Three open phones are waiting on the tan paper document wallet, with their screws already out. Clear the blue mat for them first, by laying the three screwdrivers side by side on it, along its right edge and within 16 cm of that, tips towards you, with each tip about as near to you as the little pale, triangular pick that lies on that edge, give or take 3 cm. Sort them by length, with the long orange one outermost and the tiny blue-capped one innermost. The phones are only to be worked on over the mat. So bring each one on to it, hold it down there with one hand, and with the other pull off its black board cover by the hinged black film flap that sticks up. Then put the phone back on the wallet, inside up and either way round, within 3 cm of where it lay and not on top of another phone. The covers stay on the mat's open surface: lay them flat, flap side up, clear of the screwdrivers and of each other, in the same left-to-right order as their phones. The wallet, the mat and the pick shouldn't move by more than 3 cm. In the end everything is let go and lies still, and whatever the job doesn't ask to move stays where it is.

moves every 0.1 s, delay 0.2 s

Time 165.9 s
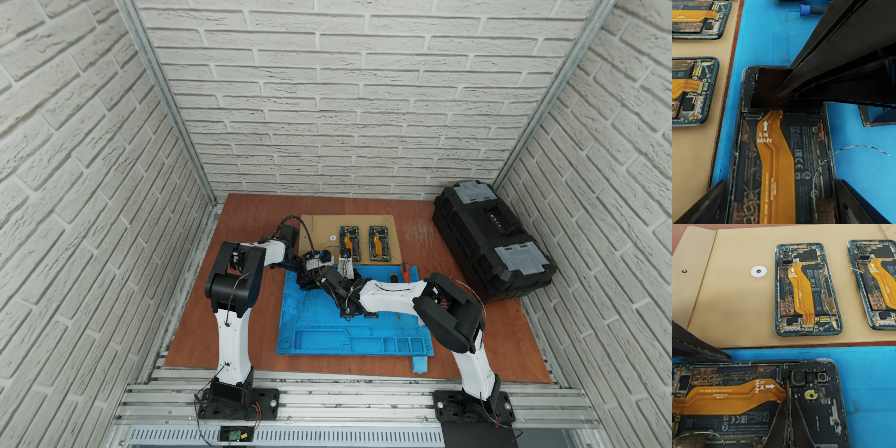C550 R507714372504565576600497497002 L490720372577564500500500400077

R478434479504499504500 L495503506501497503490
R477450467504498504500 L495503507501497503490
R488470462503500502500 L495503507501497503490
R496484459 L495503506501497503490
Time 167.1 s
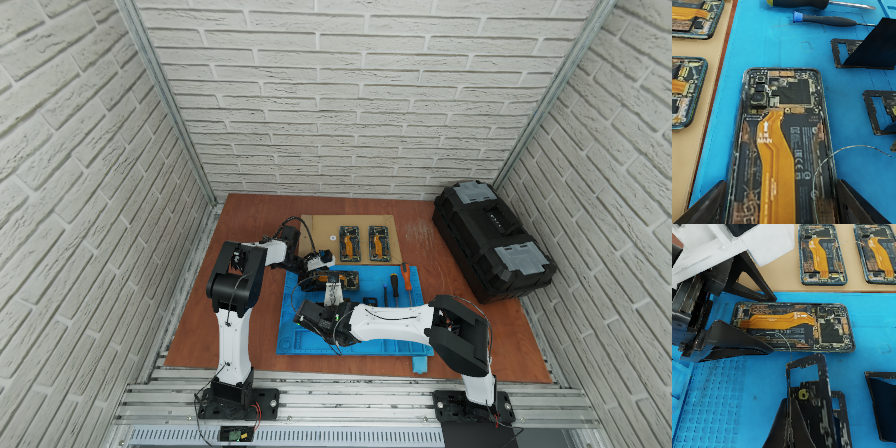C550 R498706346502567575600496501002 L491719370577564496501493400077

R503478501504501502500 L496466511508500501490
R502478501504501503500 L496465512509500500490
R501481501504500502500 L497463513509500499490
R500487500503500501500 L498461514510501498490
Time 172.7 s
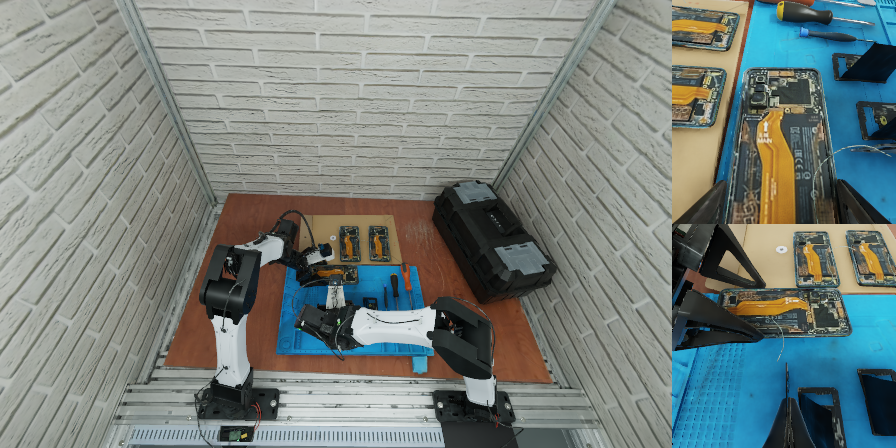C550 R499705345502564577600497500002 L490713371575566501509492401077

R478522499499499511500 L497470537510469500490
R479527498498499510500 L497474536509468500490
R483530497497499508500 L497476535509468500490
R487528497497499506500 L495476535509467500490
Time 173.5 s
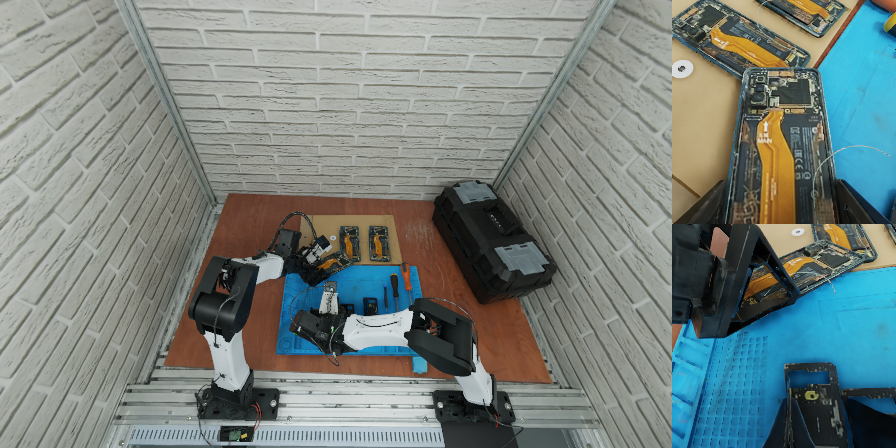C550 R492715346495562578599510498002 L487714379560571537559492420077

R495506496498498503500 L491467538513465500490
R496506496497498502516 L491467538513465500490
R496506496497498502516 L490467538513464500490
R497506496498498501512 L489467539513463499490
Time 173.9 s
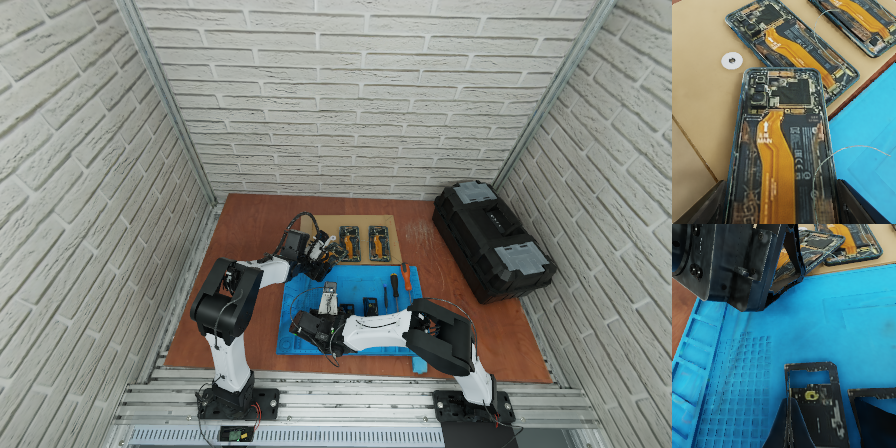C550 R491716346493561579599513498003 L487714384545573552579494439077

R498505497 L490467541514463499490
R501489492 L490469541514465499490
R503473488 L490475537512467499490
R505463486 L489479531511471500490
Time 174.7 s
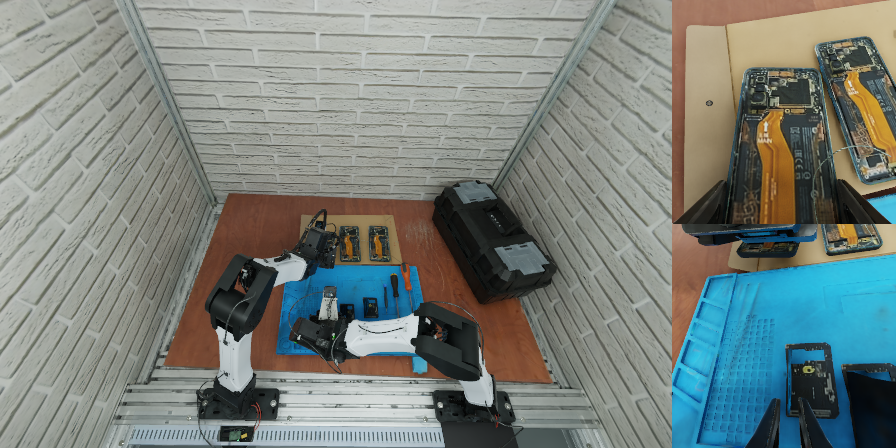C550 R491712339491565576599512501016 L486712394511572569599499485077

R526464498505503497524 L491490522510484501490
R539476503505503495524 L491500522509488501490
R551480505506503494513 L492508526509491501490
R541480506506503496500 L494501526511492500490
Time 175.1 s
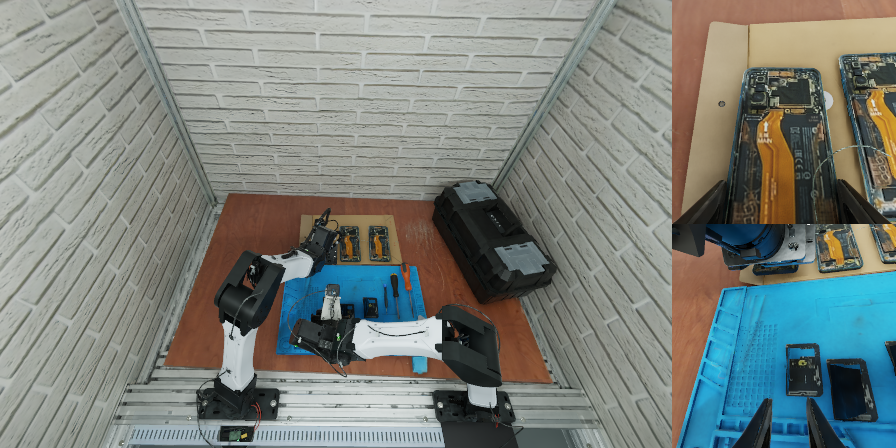C550 R494702335492564576599511502033 L485714397501572570600500498077

R539480509506502497500 L495496518509494501490
R539482511506502497500 L492494512506494502490
R544484510506502495500 L491493510505494503490
R537482510507501497500 L491493510505494503490
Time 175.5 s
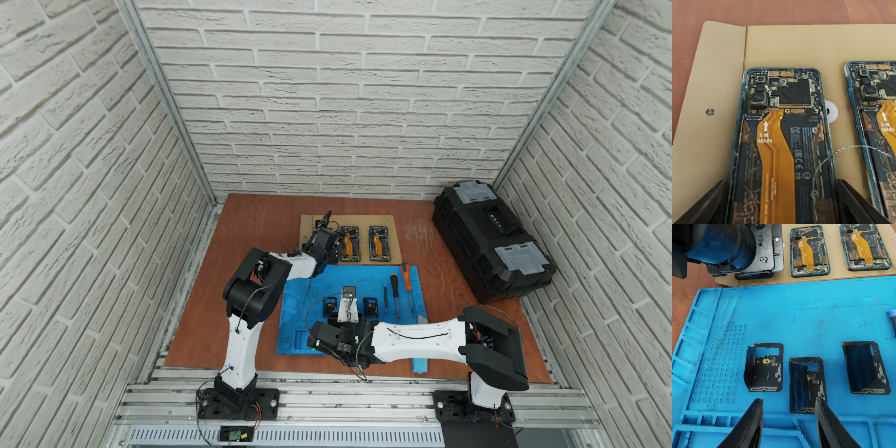C550 R507701334495564577600506501040 L486718401501569573600498500077

R529482510507501498500 L491493510505494503490
R525484509506501498500 L491493509505494503490
R522484509506501498500 L491493509505495503490
R519484509506501499500 L492493507504496502490
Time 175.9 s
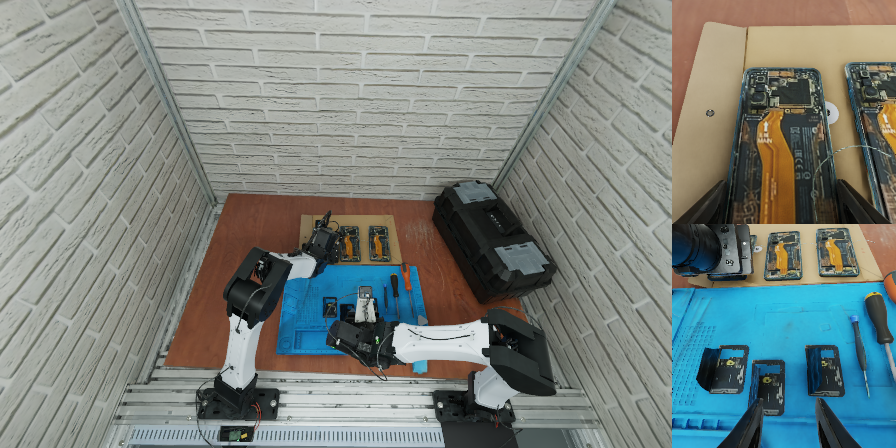C550 R518701335498563578600502501040 L486718401500568573600499501077

R517484509506501499500 L494493506503497501490
R515485509505502499500 L497493505503498500490
R514485508505502499500 L499492504
R515485507505502499500 L502492504
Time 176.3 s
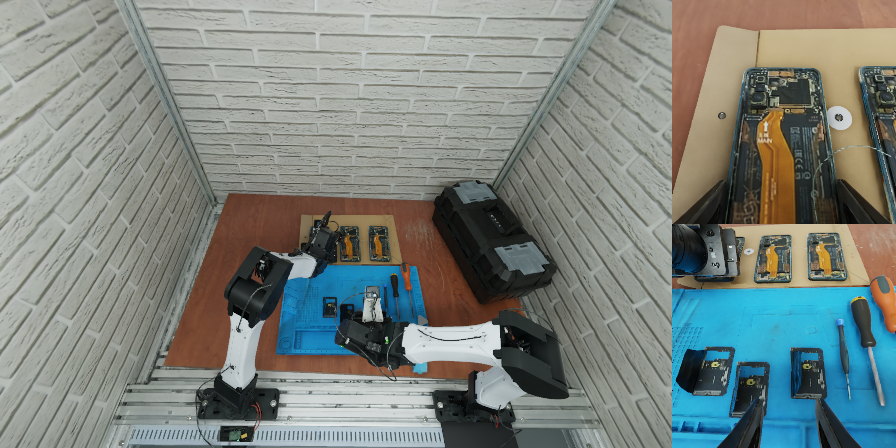C550 R522701336499562579600500502040 L484718402496567574600501504077

R516486507505502499500 L503492504
R513485507505502500500 L503493503
R509486508505502500500 L502494502
R507486507505501500500 L502495501
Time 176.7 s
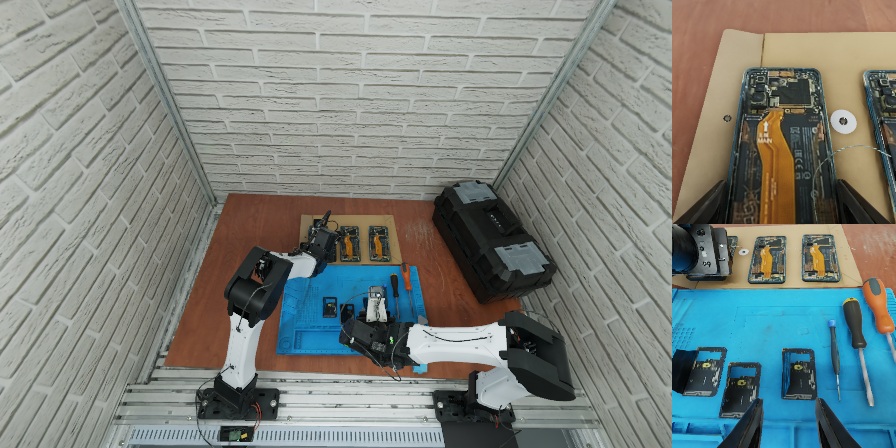C550 R525701336500562579600499501040 L483717402495566575600502505077

R506486507505502500500 L502496501
R507486507505502500500 L502496500
R506485507504502500500 L501497500
R505487506504501500500 L501497500
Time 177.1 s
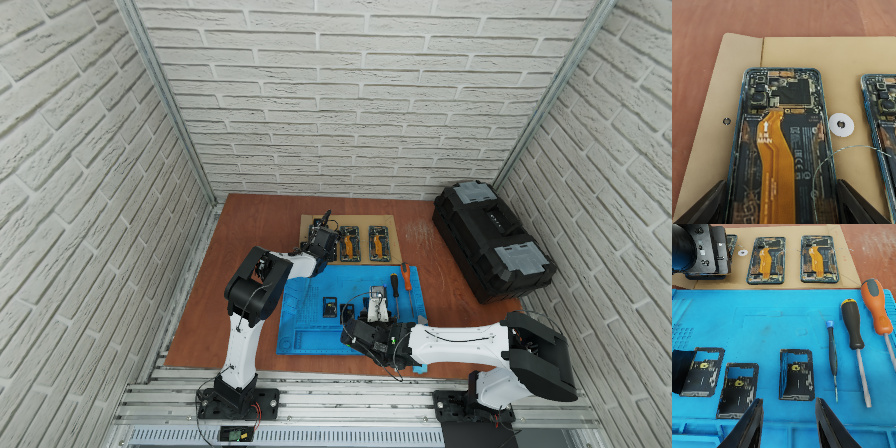C550 R526701336500561579600499502040 L483717403495566575600501505077

R503492504 L501497500
R502497501 L501498500
L501498499
L501498500
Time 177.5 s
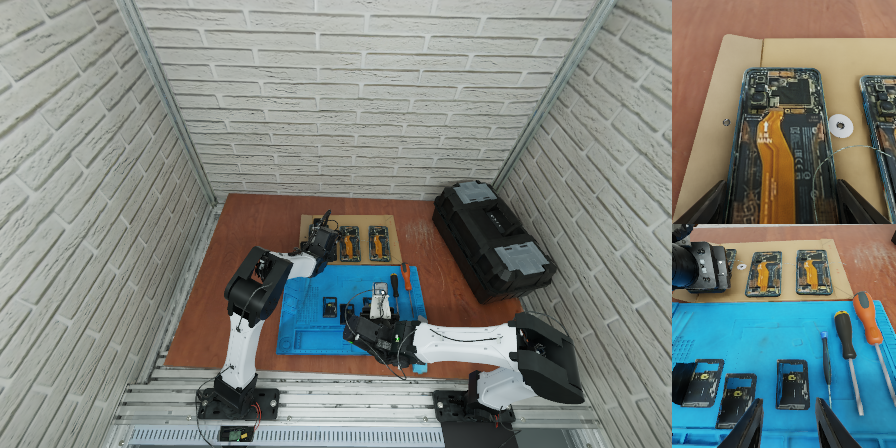C550 R527697337500558581600499500040 L484717403495566575600501505077

L501498499
L501498500
L501498500
L501498500
L501498500
hold
L500498500
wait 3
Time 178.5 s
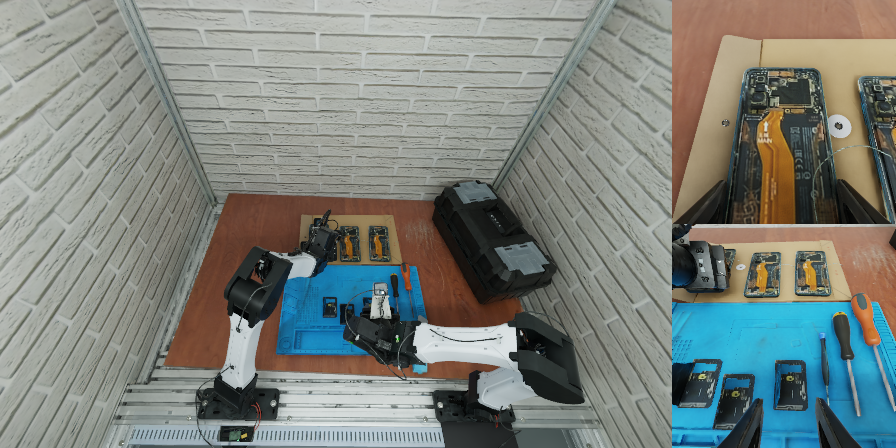C550 R527697338501558582600498501040 L484716403496565575600501505077

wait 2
R486504499496501506500 L499506498
R473509499492501512500 L499510497
R460513498489500518500 L499512497
R452516498487499521500 L499515497
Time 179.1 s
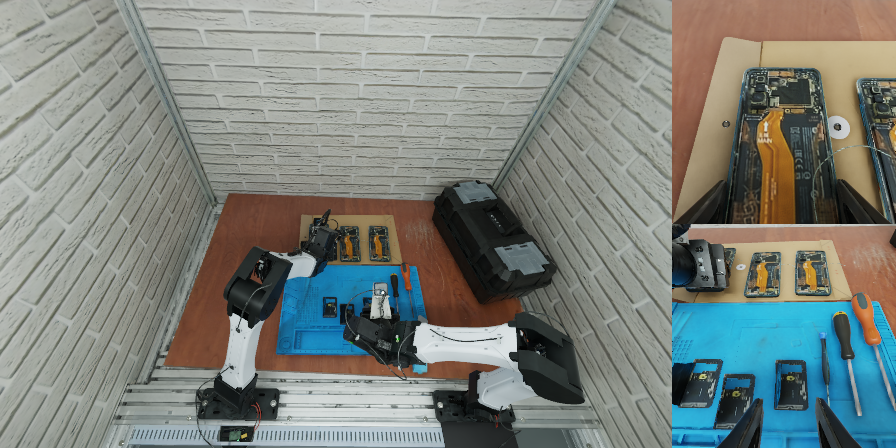C550 R527697337500558581600500500040 L484716403496565576600500505077

R454523499486499523500 L499514497
R456527501485498524500 L499514497
R462534504487498521500 L498515496
R467538505489498518500 L498516496497500502490
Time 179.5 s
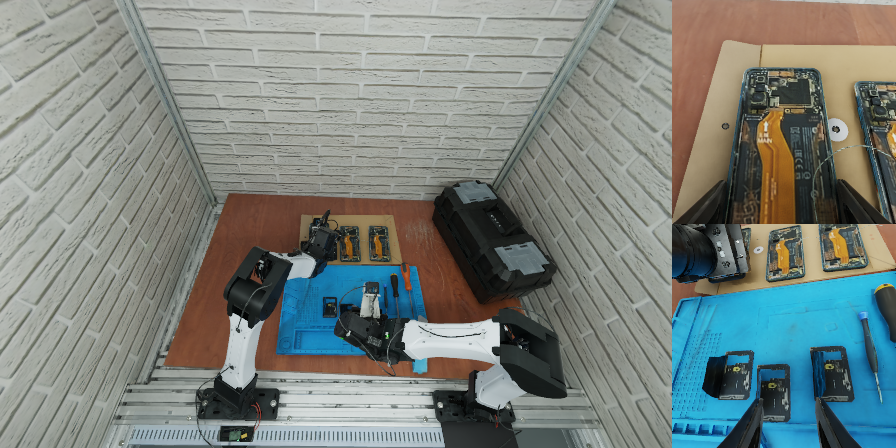C550 R516703337489566575599516500040 L484716404497564577600499505077

R474538503492498512500 L498516495497500502517
R478534502495498508500 L498515496497500502517
R482520501497498507500 L498514496497500502516
R487511501498499505500 L497516495496500503500
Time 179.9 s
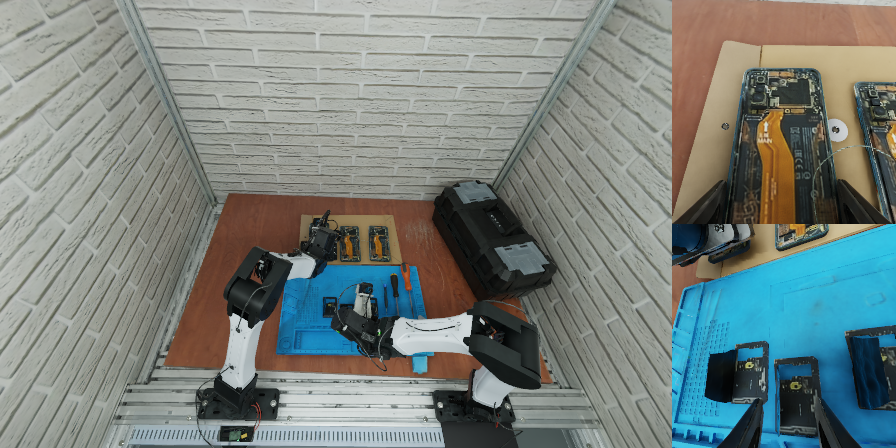C550 R509713339480570568596529498040 L484716404497563578600499505085

R492506500498499504500 L497503493495500503500
R494507499 L497486493496500503500
R496508499 L498468493497500502500
R497508499 L499450494
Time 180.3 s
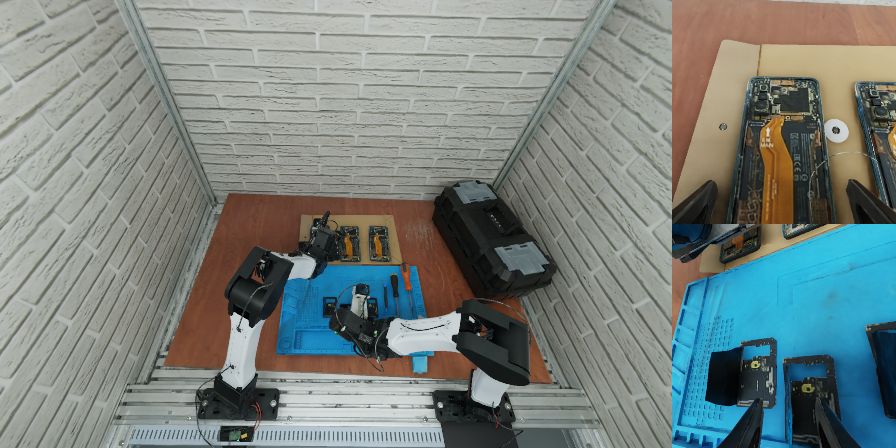C550 R507715340476570568594533499040 L484717403497564577600499505093

R498508499 L501442498
R499506499499500500460 L502438497503500499500
R499503499499500500460 L500444494
R502500504500500500483 L499461492
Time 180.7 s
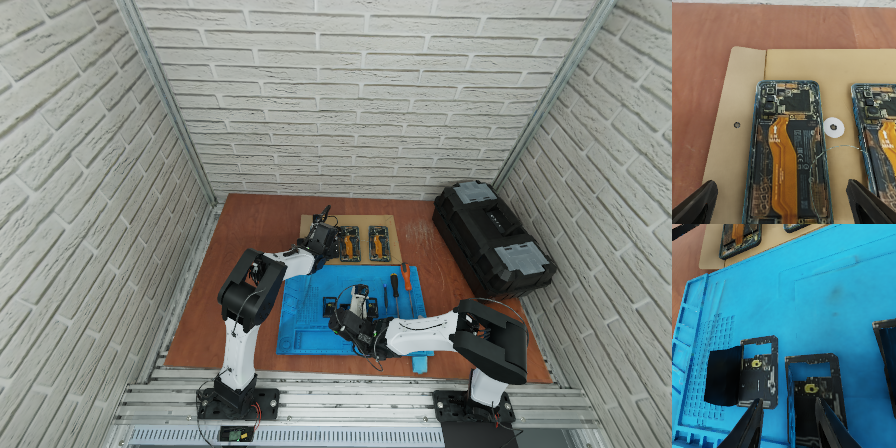C550 R506716340475570567594534499029 L483709402496566575600501505093

R505499509 L500473494
R508498514 L500481495
R509498516 L501484496
R506498510 L501482498
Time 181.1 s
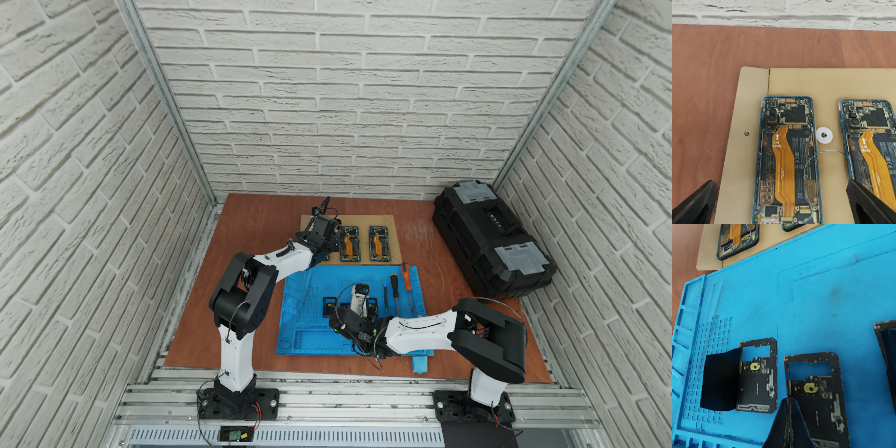C550 R506717341475571566593536497002 L483701401496566575600501505093

R504498504501498498500 L502481499
R501498500501497498500 L502481500
R501498499501498498500 L501483501
R501498499501498498519 L500491500
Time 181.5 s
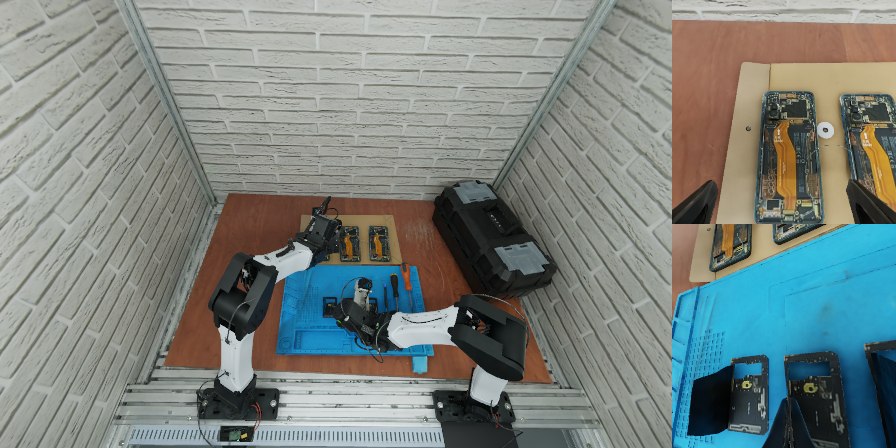C550 R508717344476571566593536496002 L483700400495567574600502505093

R500498499501498499519
R501498499501498499514 L500504499
R500497500 L500504500
R499496501 L500504500
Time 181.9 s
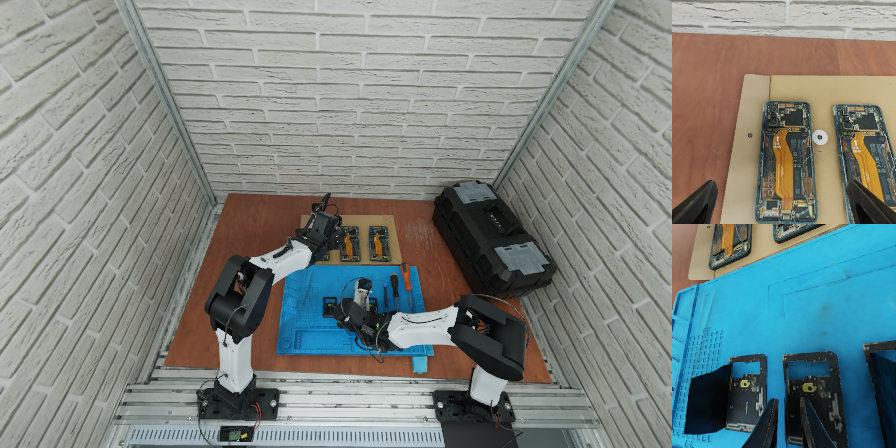C550 R508717344476571566594535497019 L483696401496565576600501505093

R498495501 L500504500
R498495501 L500503500
R498495501 L500503500
R503484496 L500503500
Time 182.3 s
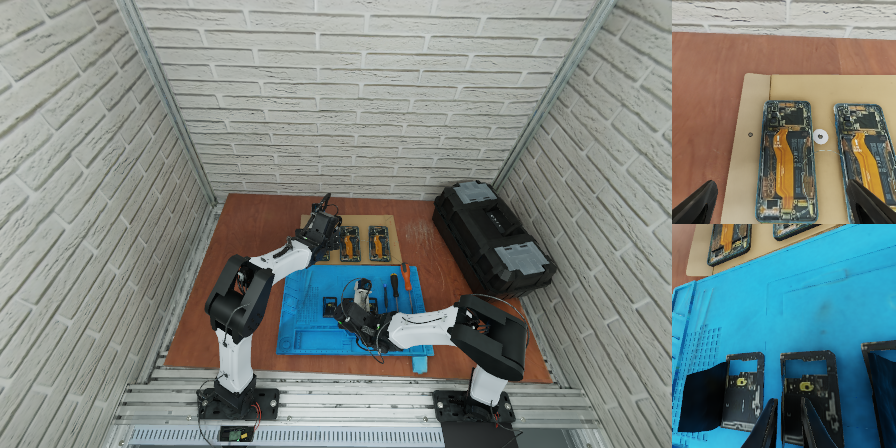C550 R509718344476571566594533498020 L483696401496565576600501505093

R508474491 L500503500
R512467487 L500503500
R515472486 L500503500
R515483485497501496500 L500503500
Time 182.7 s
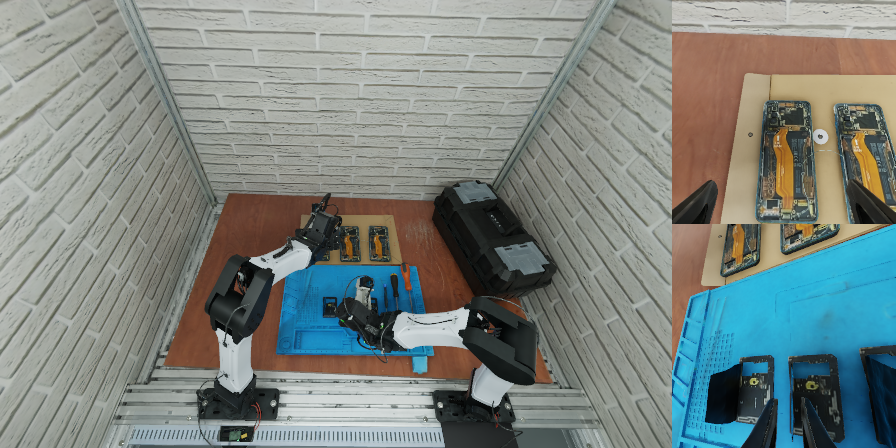C550 R509711344473569567593537499020 L483696401495565576600501505093

R515491486497502494500 L500503500
R513494489497502495500 L500503500
R510492491498502496500 L500503500
R507490494499502498500 L500503500
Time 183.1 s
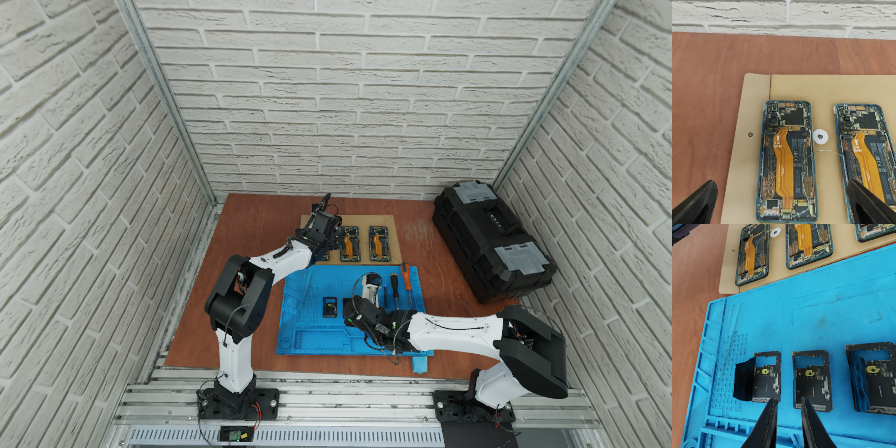C550 R512703340473569567593537500020 L483696401495565576600501505093

R505490495 L500503500
R503489496 L500503500
R502489496 L500503500
R502488496 L500503500
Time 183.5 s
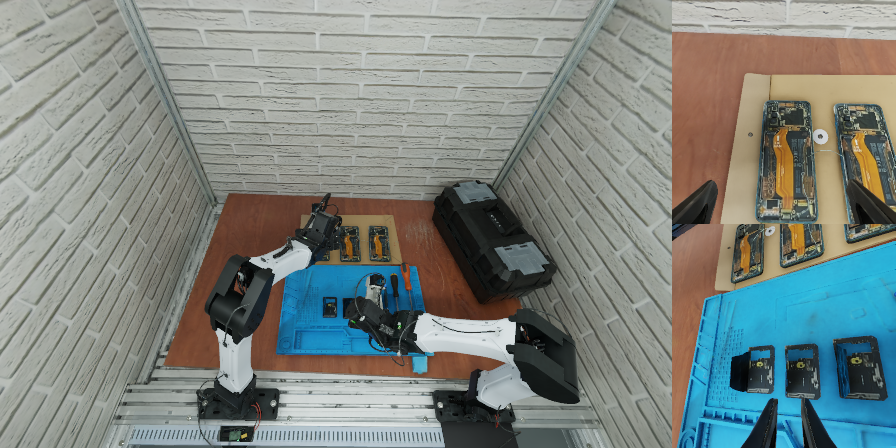C550 R515701338474571566594535499020 L483696401496565576600501505093

R501490497 L500503500
R501492499 L500503500
R500494500501503499500 L500502499
R499495501
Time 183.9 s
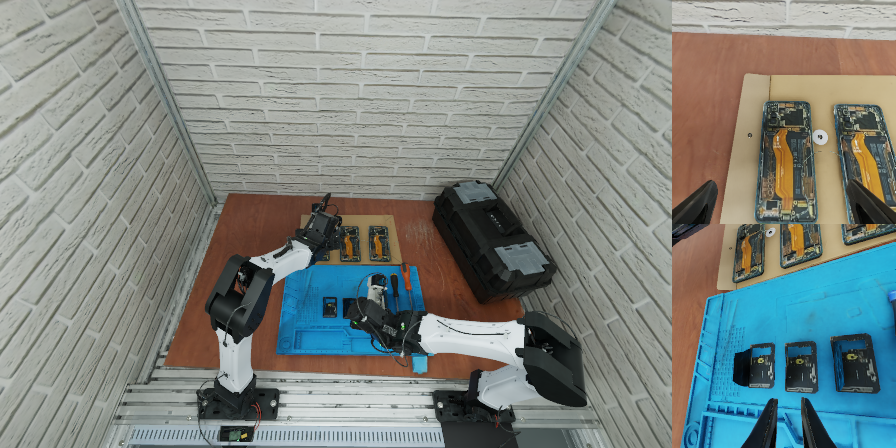C550 R516699337474571565594535500020 L483696401496565576600501505093

R498495501
R498495501
R499497501
hold
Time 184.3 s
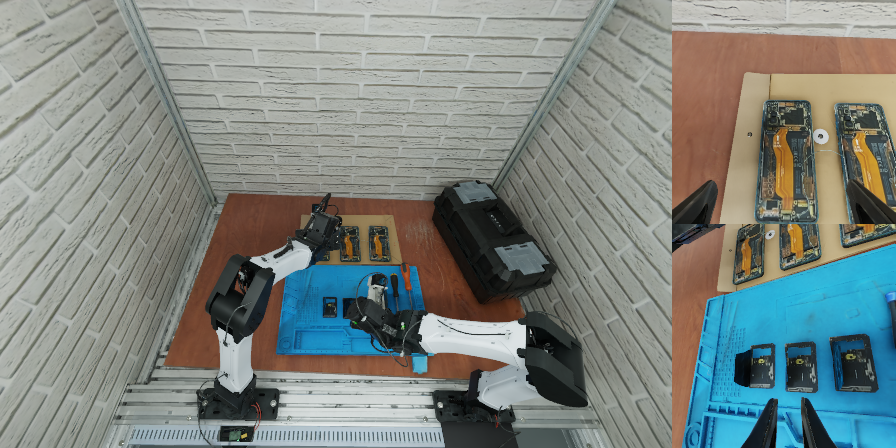C550 R516698337475571566594535499020 L483697401495565576600501505093

R501503500
R501504500
R500503500
R500503500
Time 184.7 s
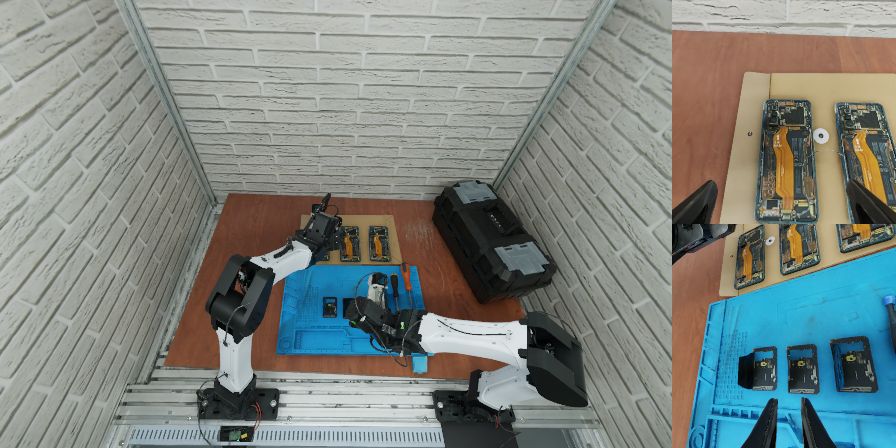C550 R516697337476570567594535497020 L483697401495565576600501505093

hold
hold
hold
hold
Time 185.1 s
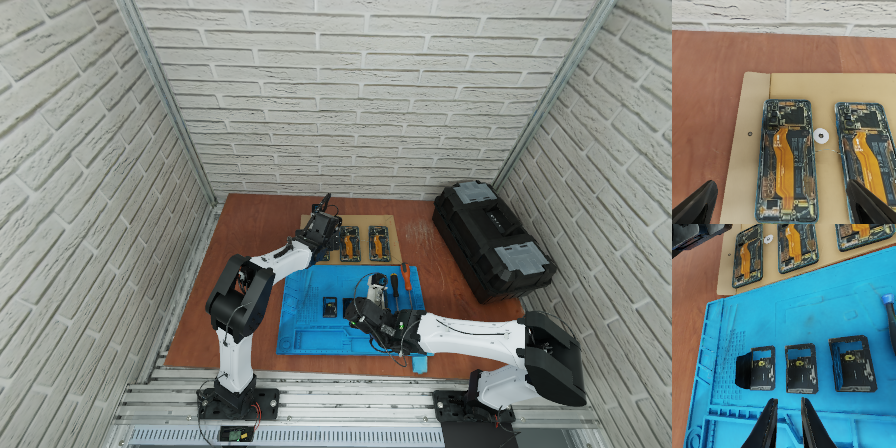C550 R516697337476571567594534497020 L483697401495565576600501505093

hold
hold
hold
hold
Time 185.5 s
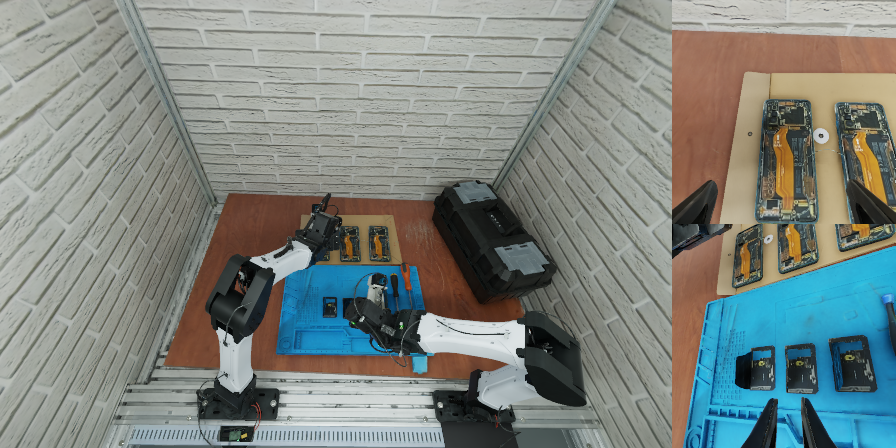C550 R516697337476571567594534497020 L483697401495565576600501505093

hold
hold
hold
hold
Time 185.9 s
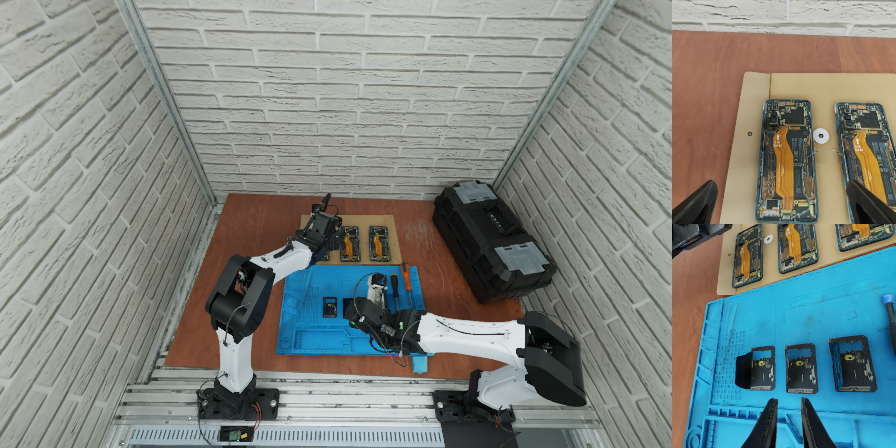C550 R516697337476571567594534497020 L483697401495565576600501505093

hold
hold
hold
hold
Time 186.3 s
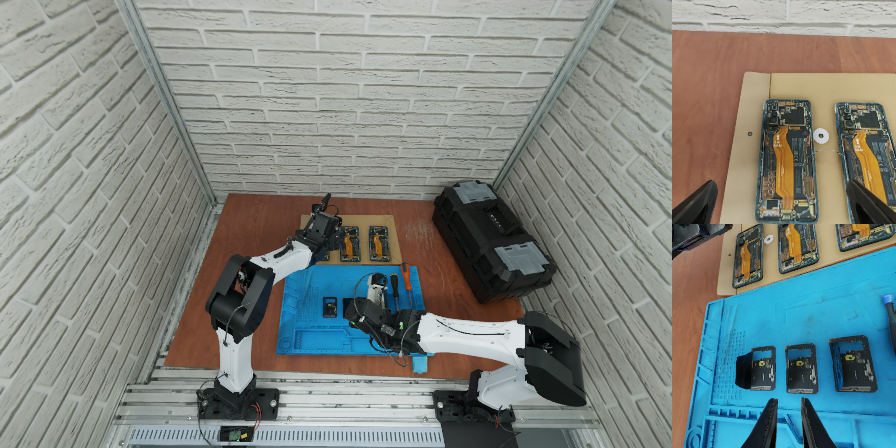C550 R516697337476571567594534497020 L483697401495565576600501505093

done
